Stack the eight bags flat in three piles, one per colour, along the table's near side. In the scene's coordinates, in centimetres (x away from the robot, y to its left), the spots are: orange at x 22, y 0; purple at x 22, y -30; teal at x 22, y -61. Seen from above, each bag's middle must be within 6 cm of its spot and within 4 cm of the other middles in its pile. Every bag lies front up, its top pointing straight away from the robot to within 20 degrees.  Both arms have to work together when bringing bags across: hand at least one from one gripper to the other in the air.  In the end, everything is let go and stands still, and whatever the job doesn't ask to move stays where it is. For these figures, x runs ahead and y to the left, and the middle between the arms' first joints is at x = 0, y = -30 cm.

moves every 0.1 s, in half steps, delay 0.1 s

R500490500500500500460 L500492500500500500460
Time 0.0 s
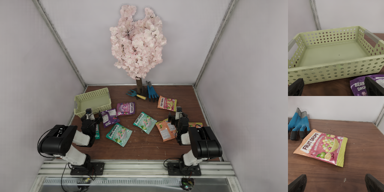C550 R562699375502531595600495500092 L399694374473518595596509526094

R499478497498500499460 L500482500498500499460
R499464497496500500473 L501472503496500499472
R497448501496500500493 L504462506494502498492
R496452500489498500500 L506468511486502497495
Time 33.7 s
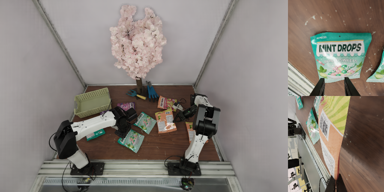C550 R553693351425563480556577531004 L468696329500600499549501587031

R494494487490502503497
R494494487490502503497
R494494487490500503497
R494494487490500503497
R494494487490500503497
R496492488490502503497
R496492488490500503497 L492482503498504495512
R496494488490500503497 L485466505494506489512
R496492488490500503497 L467460508491514475507
R496492488490500503497 L453458509489520463500
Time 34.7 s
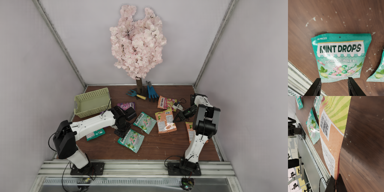C550 R553693351425563480556577531004 L466695330502600498550501587042

R496492488490500503497 L439468506492528451500
R496492488492500503497 L438484499496536445500
R496492488492500503497 L438494499506538442500
R496492488492500503497 L443494503516538439500
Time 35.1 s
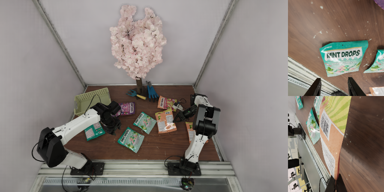C550 R553693351425563480556577531004 L453691332522597493554494584042

R496492488492500503497 L438494503527534444500
R494492487492500503497 L434494504535532450500
R496492488492500503497 L430496498538526459500
R496492488492500503497 L426496496540522464500
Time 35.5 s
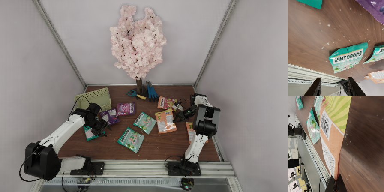C550 R553693351425563480556577531004 L438692331543590499556474579042

R494492487492500503497 L428496492538518470500
R494492487492500503497 L429496489535514473500
R496492488492500503497 L437490490534514475500
R496492488492500503497 L443486492535514473500
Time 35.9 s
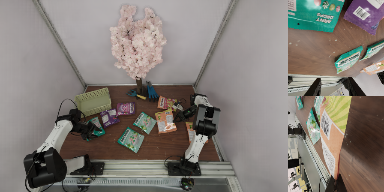C550 R553693351425563480556577531004 L422693330554583513551456574042

R494492487492500503497 L449482499537512472500
R494492487492500503497 L448480505541510469500
R496492488492500503497 L445474513551506471500
R496492488492500503497 L438468520558502474500
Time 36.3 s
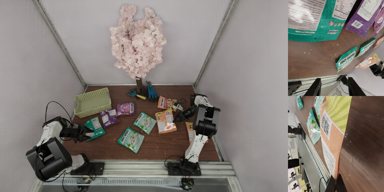C550 R552693351425563479556577531004 L410693329563574524543441568042

R496492488492500503497 L425464526567496479500
R496492488492500503497 L415466528571490483500
R496492488492500503497 L415476524571484490500
R496492488492500503497 L416484520569482495500
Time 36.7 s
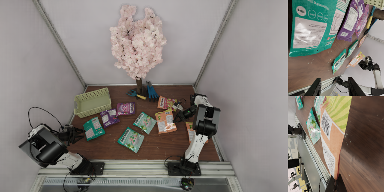C550 R552693351425563479556577531004 L397692330567558545531422554042

R496492488492500503497 L435496517558484502500
R496492488491500501497 L448508518546486503500
R496492488491502501497 L467502517533492505500
R496492488490500503497 L479498515525494503500
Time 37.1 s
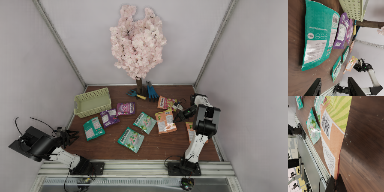C550 R553693351425563480556577531004 L387694330564545562526411538042

R496492490491500501497 L488492514517494500500
R496492490493500501497 L488490513513492499500
R496492490493502501497 L491492511512492498500
R496492490493502501497 L491492511510492497500
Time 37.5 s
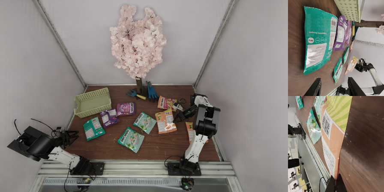C550 R553693351425563479556577531004 L386695331564543564528410533042

R496492490493500501497 L492494510508494497500
R496492490493500501497 L495496507505496498500
R496492490493500501497 L497498503
R496492490493500501497
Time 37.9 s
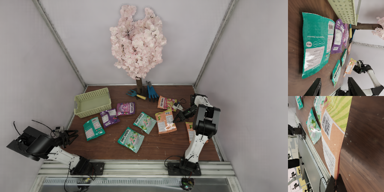C550 R552693351425563479556577530004 L385694332562540567527408530042

R496492490493500501497
R497492490495500502497
R497492490495500502497
R497492490495500502497
R496492490495500502497
R496492490495500502497
R496492490495500502497
R497492490495500502497
R497492490495500502497
R497492490495500502497
R497492490495500502497
R497492492
R497492492
R497492492
R497492492
R497492492 L492520503
R497492492 L484540509
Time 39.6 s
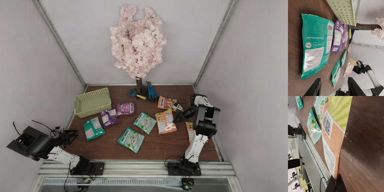C550 R552694351425563479556577529004 L385694332562540568526408530042

R497492490495500502497 L484562509
R497492490 L489572506
R497492492495500502497 L497566507
R497492492495500502497 L504560506
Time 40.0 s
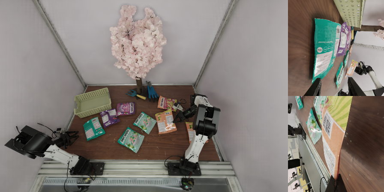C550 R552694351425563479556577529004 L383702333562539568526408530042

R497492490495500502497 L506548507
R497492490495500502497 L505540509
R497492490495500502497 L506532511
R497492490495500502497 L506528511500500500500
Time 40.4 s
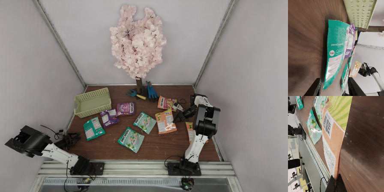C550 R552693351425563479556577529004 L383708333561541568527409530042

R497492490495500502497 L507524514502498501500
R497492490495500502497 L507522514
R497492490495500502497 L511518522504498501500
R497492490493500501497 L510514528505498504500
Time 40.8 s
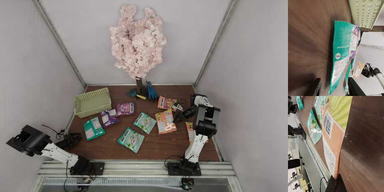C550 R552693351425562479556577529004 L384712334560542568530409530042

R497492490493500501497 L518508535506498502500
R497492490493500501497 L521504539506498502500
R497492490493500501497 L529500535502498501500
R497492490493500501497 L533496531498498495500
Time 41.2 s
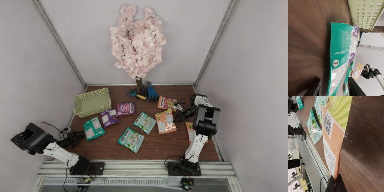C550 R552693351425562479556577529004 L387712339561541568529409529042

R497492490493500501497 L525496523498498495500
R497492490493500501497 L514496519500496496500
R497492490493500501497 L505496515501496496460
R497492490493500501497 L503494510503498499460
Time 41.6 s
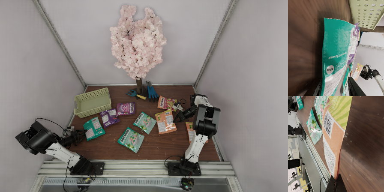C550 R552693351425562479556577529004 L391713341562541567527409532032

R497492490493500501497 L503490510503498499479
R497492490493500501497 L502494505502500501495
R497492490493500501497 L502490505
R497492490493500501497 L503486503
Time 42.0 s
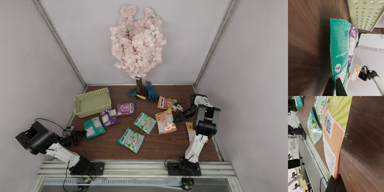C550 R552693351425563479556577529004 L391712342561540568525408531006

R496492490493500501497 L501472503
R496494488493500501497 L502460501
R496494488493500501497 L498436499
R496494488493500501497 L496420499
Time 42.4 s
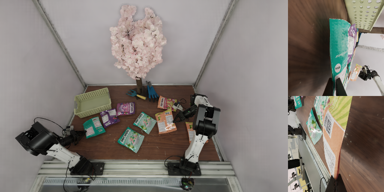C550 R552693351425563480556577530003 L391709342561541567527409532006

R496494488493500501497 L496422494
R496494488493500501497 L499430491
R496494488493500501497 L506454491500500494496
R496494488493500501497 L509470495
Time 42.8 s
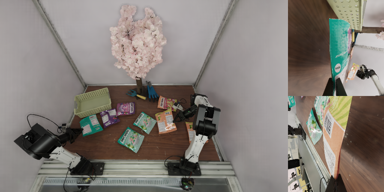C550 R552693351425563480556577530003 L389700341561542568528409531005

R496496488493500501497 L507480499
R496496488492500503497 L504484501
R498496488492500503497 L501484503
R496496488492500503498 L500486504
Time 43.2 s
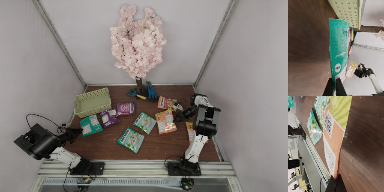C550 R552693351425563480556577530003 L390698340562541567526409532005

R496496488492500503497 L499486504
R496496490493500501498 L499490504
R497496490493498501498 L499492504
R497494490493500501498 L500496504
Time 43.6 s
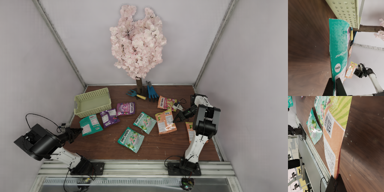C550 R552693351425563480556577530003 L390697340562541567527409532005

R497494490493500501498 L499496504
R497494490493500501498 L499496504
R497494490493500501498 L499496504
R497494490493500501498
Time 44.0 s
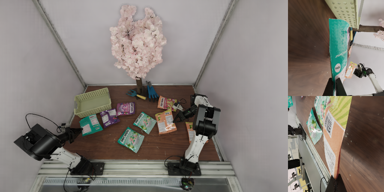C550 R552693351425563480556577530003 L390697340562541567526409531005

R497494490493500501498
R497494490493500501498
R497494490493500501498
R497494490493500501498
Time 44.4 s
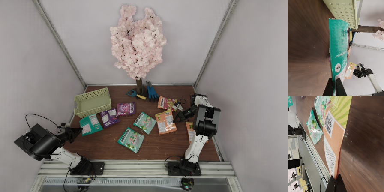C550 R552693351425563480556577529003 L390697341562540568526408531005

R497494490493500501498
R497494490495500502498
R497494490495498502498
R497494492495498502498
R497494490495498502498
R499494491495500502498
R499494491495500502498
R505504478487512501498
R512514464478526500498
R519522452474538500498
R525524460477544497498
R520526487494532493498
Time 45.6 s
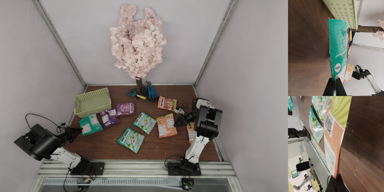C550 R554695343421558479557581511003 L390697341562540568526408530005

R513534512506520491498
R512552529515510491498
R514566534521506491498
R519578538523504490498
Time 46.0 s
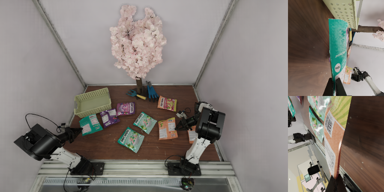C550 R554696338419556480557582497003 L390697341562540568526408530005

R523584539523504492498
R521578539523504490514
R517570537525504491500
R514570536526504489506
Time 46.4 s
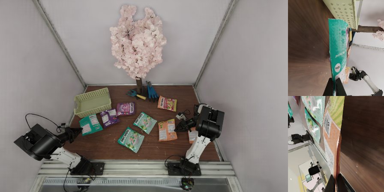C550 R554702338419555480557582495011 L390697341562540568526408530005

R511576537526504489500
R513574538525504491506
R517568539525504491508
R528558544525504491505
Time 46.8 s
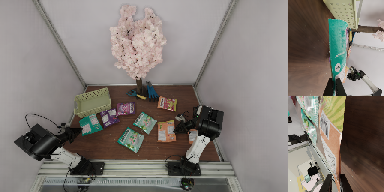C550 R554706337419555480557582496018 L390697341562540568526408531005

R537550543525502491500
R536538549525514493500
R534528555525526493500
R525516555523534496516
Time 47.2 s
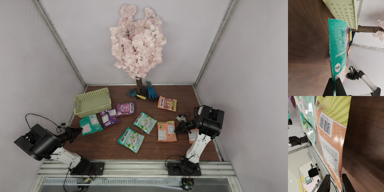C550 R556707338418554483556583494020 L390697341562540568526408531005

R522510558523540496516
R521514556526534493519
R521518554528526490511
R521524549527516487506
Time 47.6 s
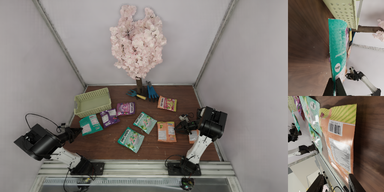C550 R557705340414551495551584483043 L390697341562540568526408531005

R521528545527510487500
R522530541527506487500
R522530541528506485500
R523530539528506485500
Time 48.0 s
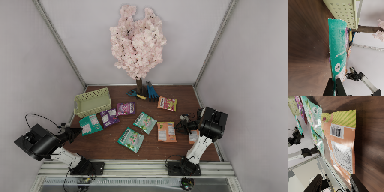C550 R557705342414550498550585481046 L390697341562540568526408531005

R522530537526504484500
R521526534525502486500
R518522531522500487500
R516520526519500490500
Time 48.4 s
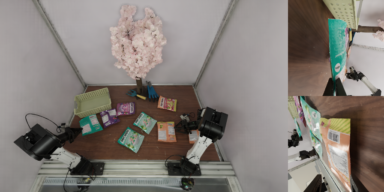C550 R558706343415552502551584484046 L390697341562540568526408531005

R513516522516500491500
R509512516511500494500
R506508511509500495500
R502504505
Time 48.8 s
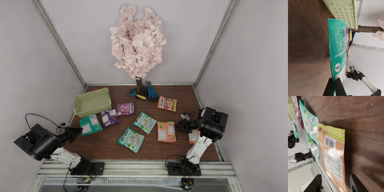C550 R559708346417555505554583489046 L390697341562540568526408531005

hold
hold
hold
hold
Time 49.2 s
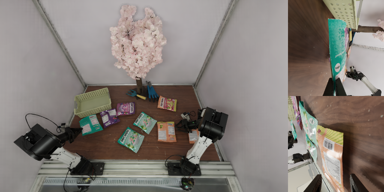C550 R560709347417556507555583490046 L390697341562540568526408531005

R494504483502494505500
R491508468506490507500
R489512474506490507500
R489514485507492505500
R489516496506494502500
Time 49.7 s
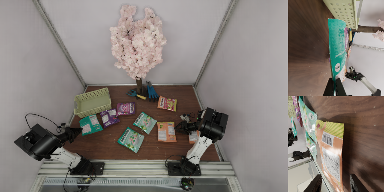C550 R558710343416554506554584493046 L390697341562540568526408531005

R487518499504496501500
R481518503504496500500
R475516507
R467512508
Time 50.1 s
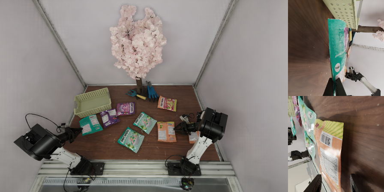C550 R557711343416554506554584495046 L390697341562540568526408531005

R462506508
R460502503500500500500
R460500499497500501500
R470500501
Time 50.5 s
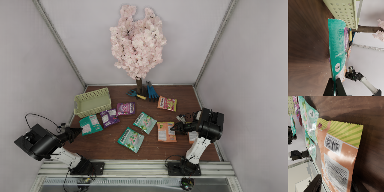C550 R551712343415553505553585496046 L390697341562540568526408530005

R481500505
R489500506499502502460
R493498506500500500460
R494496504499500502474
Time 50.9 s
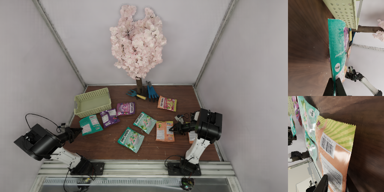C550 R548711343415552506552585495020 L390697341562540568526408530005

R498506499498496495487
R501504498496496494488
R501498496496496494488
R503486497496496494490
R506472496496496494490
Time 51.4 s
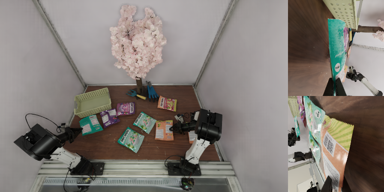C550 R547710344414551507551586496013 L390697341562540568526408530005

R510440497495498496490
R510412497
R510404496
R510410491495498502490
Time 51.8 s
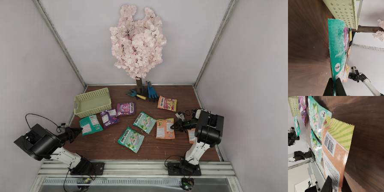C550 R549702345416554507554584497013 L390697341562540568526408530005

R506442485492498503490
R502466486492498503490
R499482487494498504490
R501486492
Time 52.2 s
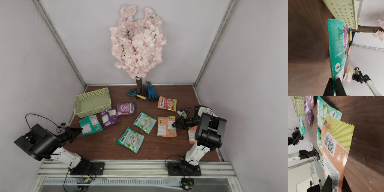C550 R550695344416554506554584495013 L390697341562540568526408530005

R501488496
R501488496
R501490498
R502492501
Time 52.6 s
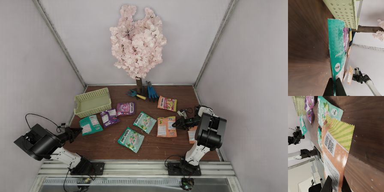C550 R550694343415553505553585494013 L390697341562540568526408530005

R500496500
hold
hold
hold
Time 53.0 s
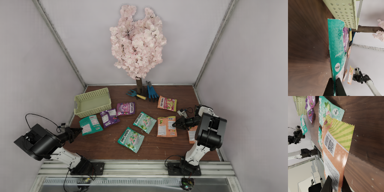C550 R550693343415553504553585495013 L390697341562540568526408530005

R504478501501498496490 L516482504502510505497
R509458504504496491490 L529462507504518510497
R528440505509492471490 L563450510510538519497
R542434502513488456490 L591446511513554527497
R563438499516488438490 L620456503520570532497
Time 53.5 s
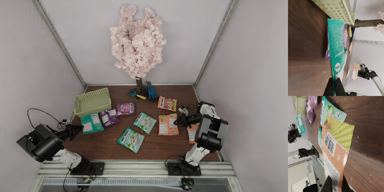C550 R552686345420560506560580501012 L395691343566542562536410522005

R578448499515490426490 L629462496524578536497
R592448501516496418490 L630468488531582534497
R604446505517500414490 L624468485536582534497
R609432507520502413490 L620468481542582530497
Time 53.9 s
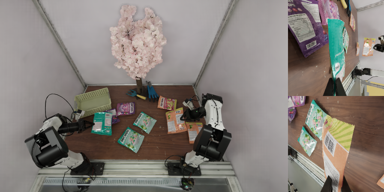C550 R563674347446583512584552516012 L416684344580548537554417489005

R610422510521504411490 L619466479547582528497
R603426511521504416490 L617462478552580521497
R596432513519502421490 L617458478556580516497
R578446514514502432490 L617456482561578509497
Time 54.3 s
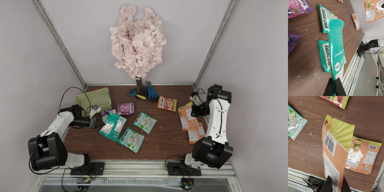C550 R577660346483596524597512520012 L438678340585552509548431446004

R567454521512502442490 L617454489565578505497
R549470524510502459490 L618456496570576498497
R537480526510502474490 L621460504572574492497
R526486526509502482490 L627474512574572489497
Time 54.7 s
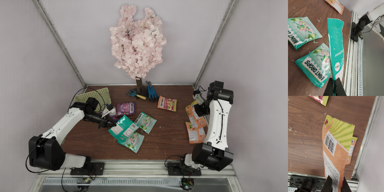C550 R584655345504597525597490521012 L459670335583553487516453413004

R521488528512502486490 L631484518577570486497
R519488529512502487490 L634494526583566482497
R516488530513502490490 L638498532587562477497
R514488529512502492490 L642508538593558473497
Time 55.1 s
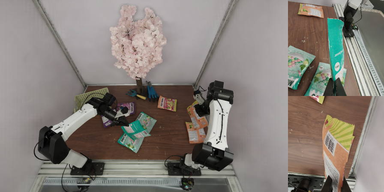C550 R585655345508597525597487521012 L480667332579554472477484404004

R511490526511502494490 L648514544596556470497
R507492520509502495490 L654520545600552467497
R504498512 L660522547603550464497
R502500505 L663526544604548460497
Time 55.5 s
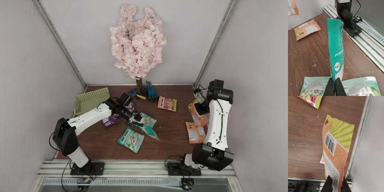C550 R587653348511595529596482521012 L501671333576557468448524418004

L668528544608546457497
L670534538609542453497
R499504497 L674536533611538450497
R499504497 L661536528604532449497
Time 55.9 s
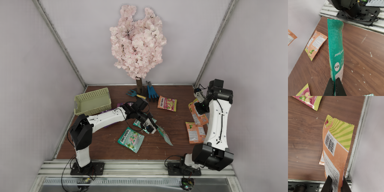C550 R587653349512595530596481520012 L525680333577557472437562454004

L650534528598526449497
L615526531580516457497
L587520535565508462497
L559496535545502469497
